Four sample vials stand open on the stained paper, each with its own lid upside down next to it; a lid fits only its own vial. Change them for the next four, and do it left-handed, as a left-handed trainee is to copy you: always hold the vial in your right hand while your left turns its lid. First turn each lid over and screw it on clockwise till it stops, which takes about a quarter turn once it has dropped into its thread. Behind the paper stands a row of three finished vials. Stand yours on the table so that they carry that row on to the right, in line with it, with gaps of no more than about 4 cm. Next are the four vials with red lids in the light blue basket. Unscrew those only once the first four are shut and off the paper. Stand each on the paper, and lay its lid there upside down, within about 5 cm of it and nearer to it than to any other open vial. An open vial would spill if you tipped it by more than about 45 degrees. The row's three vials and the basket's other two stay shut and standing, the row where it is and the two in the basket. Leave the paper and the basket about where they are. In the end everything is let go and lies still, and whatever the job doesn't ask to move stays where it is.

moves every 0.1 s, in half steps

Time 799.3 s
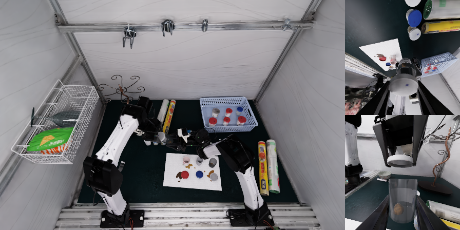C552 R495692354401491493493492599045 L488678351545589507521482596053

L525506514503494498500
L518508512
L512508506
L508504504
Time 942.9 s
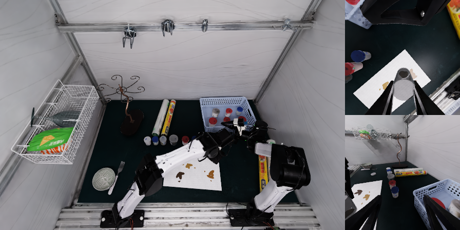C552 R567687367405506532532499595082 L553695334529592525571497430038

R368506477508476511495 L378472536497486475490
R369508479507478513495 L381480546498486467490
R367508480507478513495 L390476549502488462504
R368510477507478513500 L396472550502490459500
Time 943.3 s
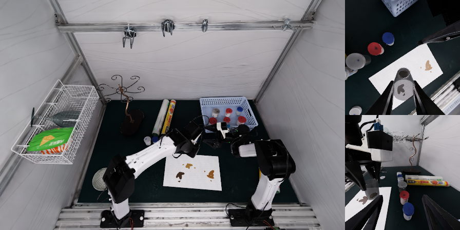C552 R544689361401500514514497599077 L526693341535590528579488440038

R366510478507480513500 L399468548504492458490
R365504484507480513500 L399468548504492458490
R369504489507482513500 L400472542504494460490
R373506488507482513500 L403474540505496462504
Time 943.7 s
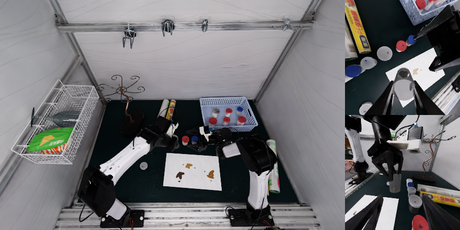C552 R521690355400495497497493600077 L503689349545582534583474451038

R403510496503488510500 L435478529504502468500
R430512501500494507500 L462482520504508475490
R464510511 L496486508503512483490
R484510516497506502500 L514490499502514486490
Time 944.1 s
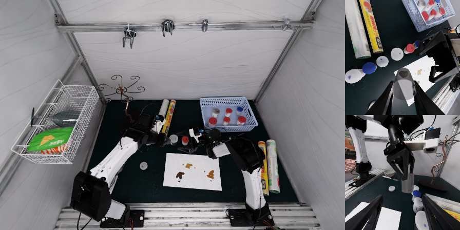C552 R510690352401492489490490599077 L494688353552577536582467453038

R494512519494508502500 L519494496500512490504
R496514518494508502500 L516494498501508492500
R496514518496506501500 L514496499501506494490
R496516518496506501500 L513496501501506494490
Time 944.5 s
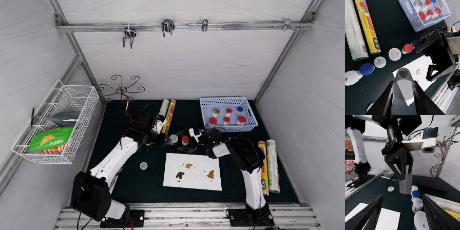C552 R509690353401491490491490599077 L495687352554576535580466451038

R496514515496506501500 L510496500501506494490
R499508508 L508498501500504497504
R499502506 L506500501
L501502502500500500490
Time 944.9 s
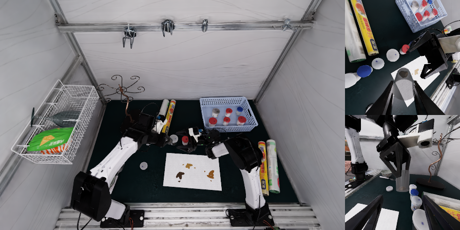C552 R509691354401491493494492599077 L496686352556575535579464449038

hold
hold
L500504500500500500504
hold
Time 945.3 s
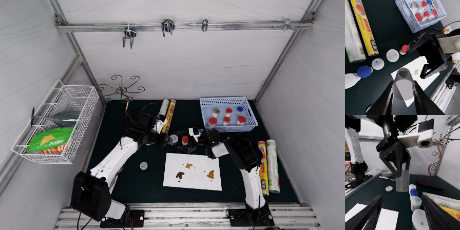C552 R509691355401491493494492599077 L496686352556575535578465449038

L500504500498500501490
L500506500
L499504498
L499506498498500501504
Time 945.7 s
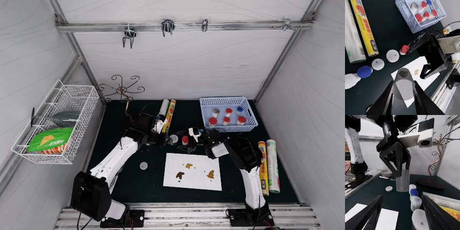C552 R509692355401491493494492599077 L496686352557575535578465449038

L499504498
L499504498498500501490
L499504498
L499504498
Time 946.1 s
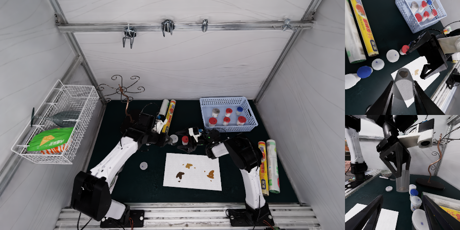C552 R509692355401491493494492599077 L496686352556575535578465449038

L499502498498500501504
hold
L500502500500500500490
hold
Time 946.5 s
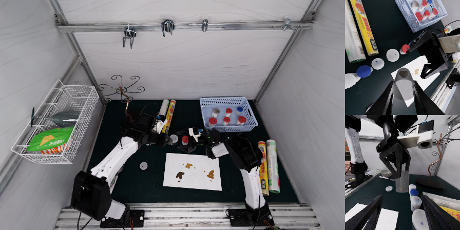C552 R509692355401491493494492599077 L496687352556575534579464449038

R486502498
R472506498 L500500500500500500504
R453506497
R442508498 L500500500500500500490
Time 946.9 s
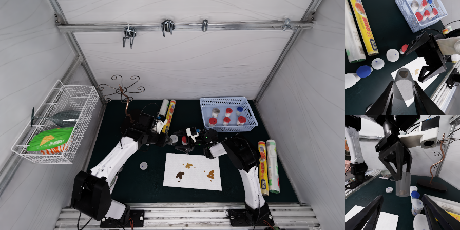C552 R505692354401490491492491599077 L496687352556575534579464449038

R443506499 L500500500
R448502503
R463502507496506498500 L500500500500500500504
R471504508498506497500
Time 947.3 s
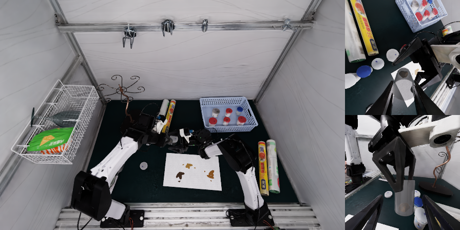C552 R497691353401490491491491599077 L496687352556575534579464449038

R484506509 L500500500500500500490
R490508507
R495506504
R495504504 L500500500500500500504
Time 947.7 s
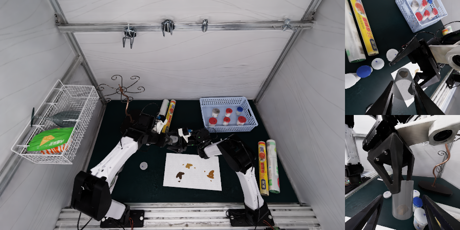C552 R496692354401491492492492599077 L496687352556575534579464449038

R497504502
R497504502 L500500500500500500490
R496502501
L500500500500500500504
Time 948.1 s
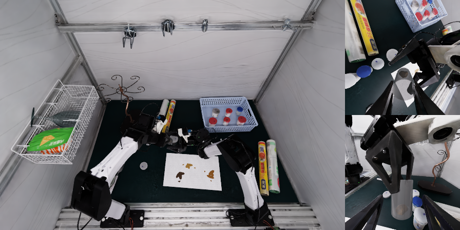C552 R496692354401492493493492599077 L496687352556575534579464449038

hold
L500500500500500500490
hold
hold
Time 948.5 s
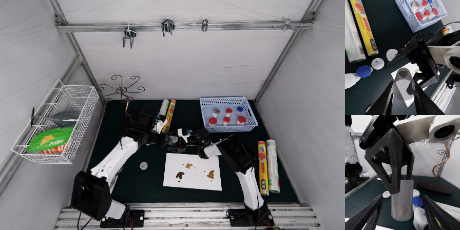C552 R495692354401492493494492599077 L496687352556575534579464449038

R503498500500498500460 L500500500500500500504
R501498502501500502460
R502498499500500500464 L500500500500500500490
R503500500498500501485
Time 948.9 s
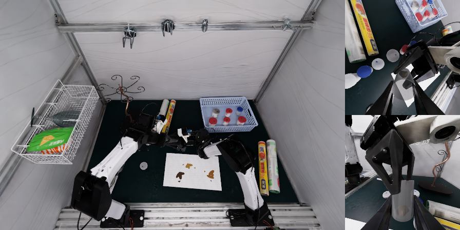C552 R495692354401492493493492599036 L496687352556575535579465449038

R503500500498500501487
R503500500500500500487 L500500500500500500504
R503500500500500500487
L500500500500500500540
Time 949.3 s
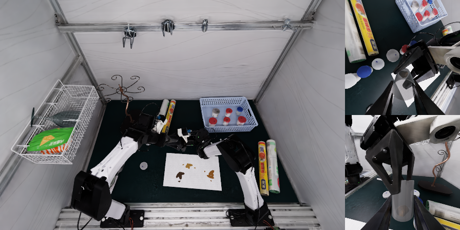C552 R495692354401492493493492599036 L496687352556575535579465449046

L500500500500500500540
L500500500500500500527
hold
hold
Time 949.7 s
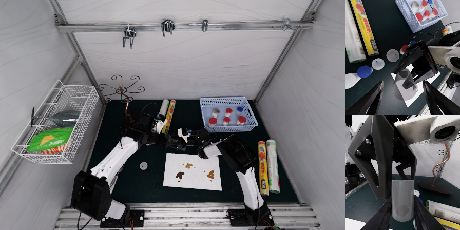C552 R495692354401492493493492599036 L496687352556575535579465449080

hold
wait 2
L493488497
L488474497
L473460490497496500500
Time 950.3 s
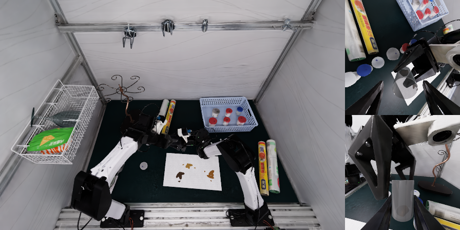C552 R495692354401491493493492599036 L495687351555576533579464450080

L460442489497492500500
L435448471487474507500
L412462450478458514500
L385490425464436521500
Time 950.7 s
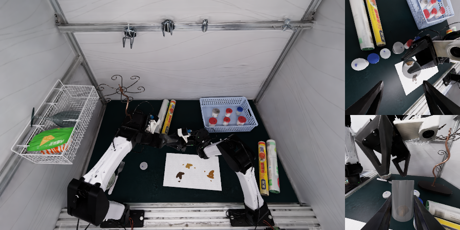C552 R495692354401491493493492599036 L486683347549581533585464462080

L363514412451418528500
L364550413441406535500
L375582415434400538500
L410620437431398537495
